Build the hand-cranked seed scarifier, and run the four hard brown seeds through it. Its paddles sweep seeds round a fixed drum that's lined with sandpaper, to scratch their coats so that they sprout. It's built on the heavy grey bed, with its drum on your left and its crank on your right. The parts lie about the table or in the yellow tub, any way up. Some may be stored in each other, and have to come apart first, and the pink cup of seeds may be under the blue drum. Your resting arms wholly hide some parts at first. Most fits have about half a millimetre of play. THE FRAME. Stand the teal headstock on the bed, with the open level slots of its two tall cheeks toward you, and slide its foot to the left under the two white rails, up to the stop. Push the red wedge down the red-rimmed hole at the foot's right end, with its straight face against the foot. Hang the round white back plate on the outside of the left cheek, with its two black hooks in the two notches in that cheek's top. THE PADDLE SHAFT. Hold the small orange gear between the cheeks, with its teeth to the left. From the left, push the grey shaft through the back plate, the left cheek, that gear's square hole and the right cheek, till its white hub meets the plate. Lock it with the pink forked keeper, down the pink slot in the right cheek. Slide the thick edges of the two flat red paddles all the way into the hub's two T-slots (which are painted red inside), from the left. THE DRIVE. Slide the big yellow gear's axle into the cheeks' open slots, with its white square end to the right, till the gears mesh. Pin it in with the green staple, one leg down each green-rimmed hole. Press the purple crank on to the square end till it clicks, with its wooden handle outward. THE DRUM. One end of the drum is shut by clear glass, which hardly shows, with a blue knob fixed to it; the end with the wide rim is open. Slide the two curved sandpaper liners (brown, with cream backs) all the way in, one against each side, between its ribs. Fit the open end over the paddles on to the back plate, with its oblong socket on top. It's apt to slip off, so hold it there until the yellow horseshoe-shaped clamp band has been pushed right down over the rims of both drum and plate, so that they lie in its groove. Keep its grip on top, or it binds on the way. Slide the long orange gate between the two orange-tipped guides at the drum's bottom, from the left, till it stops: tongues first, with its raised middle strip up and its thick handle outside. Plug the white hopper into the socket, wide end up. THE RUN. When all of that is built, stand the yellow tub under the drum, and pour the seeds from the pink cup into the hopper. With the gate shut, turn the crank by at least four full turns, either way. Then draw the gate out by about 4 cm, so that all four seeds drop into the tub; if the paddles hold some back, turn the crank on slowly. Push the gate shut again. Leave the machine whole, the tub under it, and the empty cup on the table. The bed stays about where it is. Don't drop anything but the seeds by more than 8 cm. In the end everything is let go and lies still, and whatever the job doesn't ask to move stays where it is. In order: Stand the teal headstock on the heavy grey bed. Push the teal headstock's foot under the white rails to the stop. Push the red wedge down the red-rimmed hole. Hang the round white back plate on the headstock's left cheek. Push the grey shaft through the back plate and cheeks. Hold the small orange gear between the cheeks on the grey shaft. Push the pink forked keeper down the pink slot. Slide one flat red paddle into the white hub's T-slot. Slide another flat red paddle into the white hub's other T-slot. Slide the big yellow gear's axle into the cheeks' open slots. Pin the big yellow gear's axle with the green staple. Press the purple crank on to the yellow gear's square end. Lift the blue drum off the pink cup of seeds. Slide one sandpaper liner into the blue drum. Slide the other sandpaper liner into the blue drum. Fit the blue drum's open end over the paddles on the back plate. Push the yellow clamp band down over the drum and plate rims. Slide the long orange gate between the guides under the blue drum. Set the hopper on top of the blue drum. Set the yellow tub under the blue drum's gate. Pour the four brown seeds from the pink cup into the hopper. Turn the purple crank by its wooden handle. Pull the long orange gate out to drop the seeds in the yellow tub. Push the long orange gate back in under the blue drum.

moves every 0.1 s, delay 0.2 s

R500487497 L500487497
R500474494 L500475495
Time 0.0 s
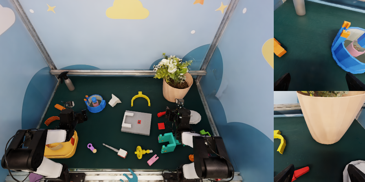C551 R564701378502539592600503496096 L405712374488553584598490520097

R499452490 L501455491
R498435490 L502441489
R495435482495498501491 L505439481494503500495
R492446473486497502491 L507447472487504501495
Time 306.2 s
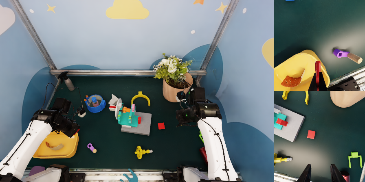C551 R559670344489590542597500526036 L419689334508597523583506445003

L523482514503529499497
L524482513503529499497
L524482512503529499497
L523482512503529498497
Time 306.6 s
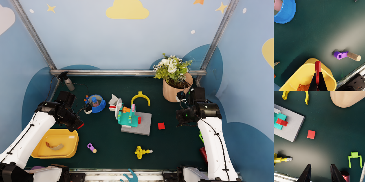C551 R559670344489590542597500526036 L424685340513597522566508425003

L523482511503529498497
L524483511503529498497
L525483510503529498497
L525483510503529498497
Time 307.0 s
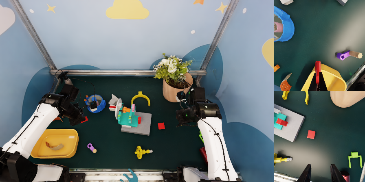C551 R559670344489590542597500526036 L429681346518596520544510411003

L525484512503529498497
L525485513503529497497
L526493520502526497497
L526500526502524497497
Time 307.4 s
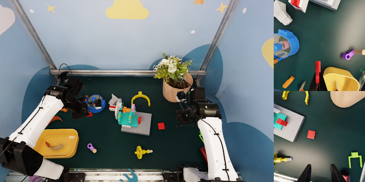C551 R559670344489590542597500526036 L435677352523596517519513403003

L524505527502520497497
L525507526502517497497
L525504523503514497497
L526502522504512496497
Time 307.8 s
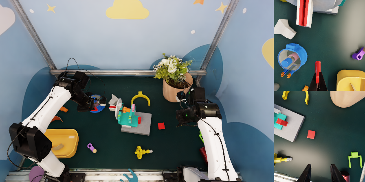C551 R559670344489590542597500526036 L440678361525596513501514401003

L523501518503510496497
L519499513502507496497
L519497507502505496497
L520495501502504496497
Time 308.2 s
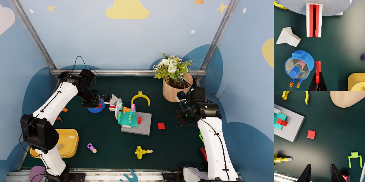C551 R559670344489590542597500526036 L445681368527596512490515402003

L521494498501503496497
L521494498501502496497
L520494498501501496497
L519495498500501497497
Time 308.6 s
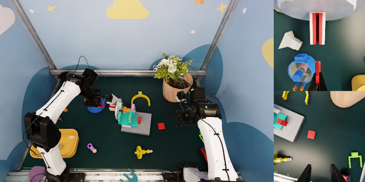C551 R559670344489590542597500526036 L448682370527595512486516402003

L518495498500500497497
L515496499500500497497
L511496499
L509496499
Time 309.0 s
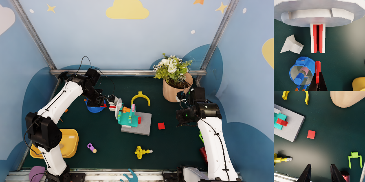C551 R559670344489590542597500526036 L452682370528595512485516403003

L508496500
L508496500
L508496500
L508496499
L507498499
